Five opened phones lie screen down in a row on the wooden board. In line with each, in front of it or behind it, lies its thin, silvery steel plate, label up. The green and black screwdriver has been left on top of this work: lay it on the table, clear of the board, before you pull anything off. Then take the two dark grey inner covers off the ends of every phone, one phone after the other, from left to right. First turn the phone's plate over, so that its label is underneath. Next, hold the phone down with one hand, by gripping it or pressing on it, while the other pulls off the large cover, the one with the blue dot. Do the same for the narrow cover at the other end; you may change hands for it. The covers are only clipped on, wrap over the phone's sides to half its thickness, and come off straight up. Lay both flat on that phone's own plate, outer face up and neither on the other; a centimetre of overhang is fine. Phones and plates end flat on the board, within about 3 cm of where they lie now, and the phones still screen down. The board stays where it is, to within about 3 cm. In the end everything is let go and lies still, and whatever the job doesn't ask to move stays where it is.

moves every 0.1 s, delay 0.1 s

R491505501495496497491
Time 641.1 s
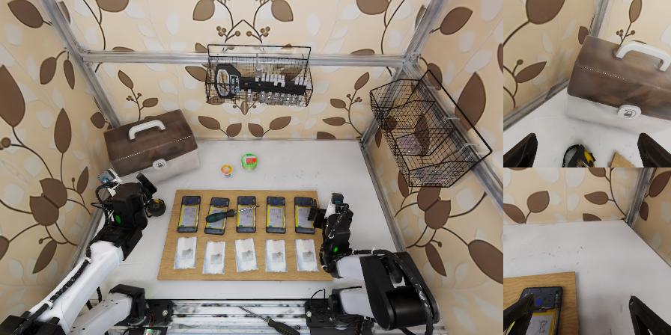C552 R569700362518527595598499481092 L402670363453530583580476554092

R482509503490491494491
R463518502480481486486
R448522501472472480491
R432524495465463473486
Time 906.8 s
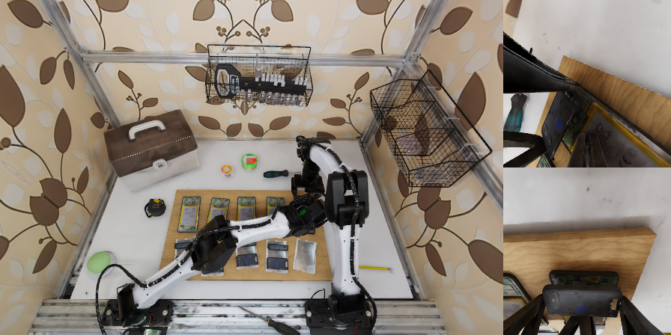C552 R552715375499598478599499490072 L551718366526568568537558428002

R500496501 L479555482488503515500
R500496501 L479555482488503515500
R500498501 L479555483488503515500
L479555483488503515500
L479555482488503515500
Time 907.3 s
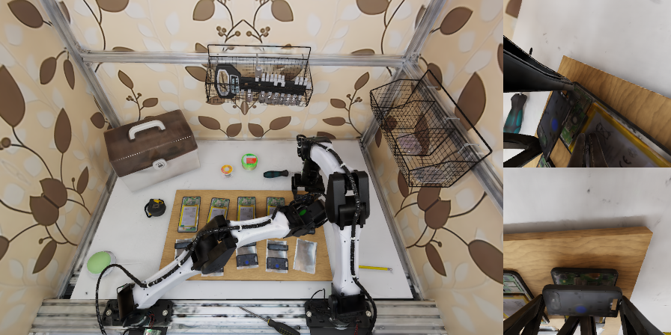C552 R552714375499598479599499490072 L551718366526568568537558428002

L479555482488503515500
R500495500 L485539487492503511500
R500489499 L491524492495502507500
R500488499 L496512496497501504500
R500489498 L500501499499500501500
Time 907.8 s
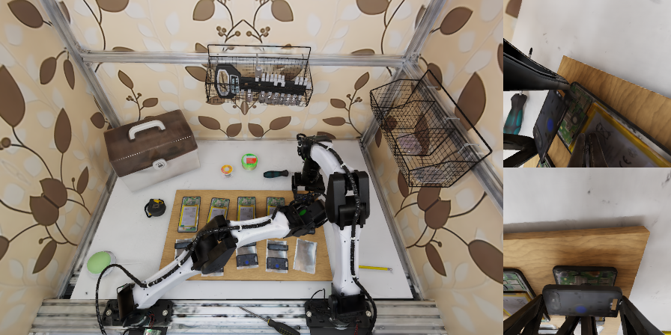C552 R552713376499598480599499490072 L551718366526568568537558428002

R500493498 L497495498
R500497498 L493490498
R499498498499501501490 L490484495497502502500
R498497497500502503490 L487477492495503502500
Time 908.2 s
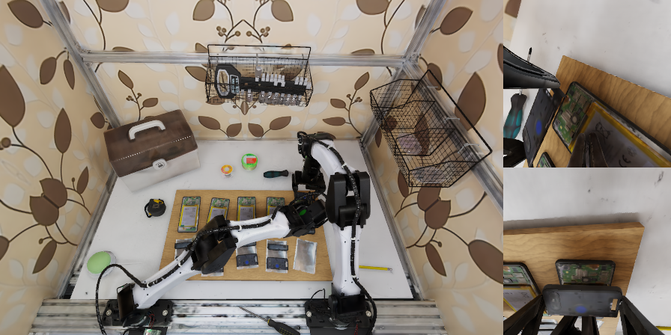C552 R552711375499598480599499490072 L551718366526569568537558427002

R496493495501509507490 L478466478484506501500
R495490492501515512490 L472455466474509499500
R497490478499523514490 L463431458462504489500
R498492467496529515490 L459412455454498480500
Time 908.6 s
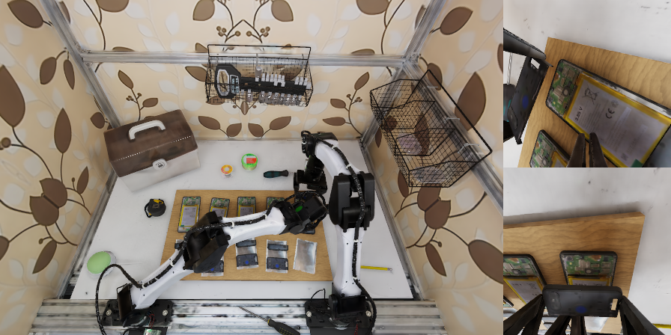C552 R552707373490598481598506482072 L545713359526581553530546416002

R499499447494528508490 L458409460449488473500
R499503436494526502490 L461416466446482471500
R494507427498517493490 L469441473447480476500
R491509426503510488490 L477462478448480480500
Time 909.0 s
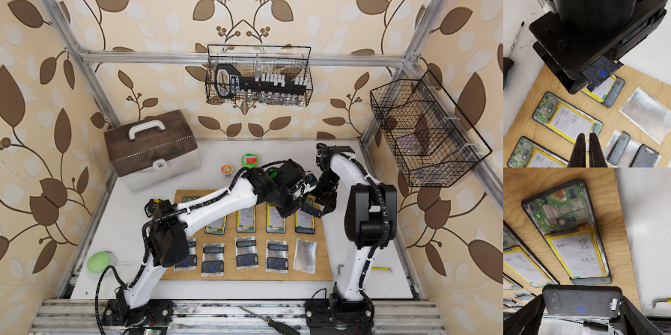C552 R554705354479595478590510457072 L532684352546586521546497411002

R484515430512497484490 L487478485461485487500
R480520434518488483490 L495481492474490490500
R483527449518485486490 L500482495487495492500
R487530463517485490490 L503485498495498494500
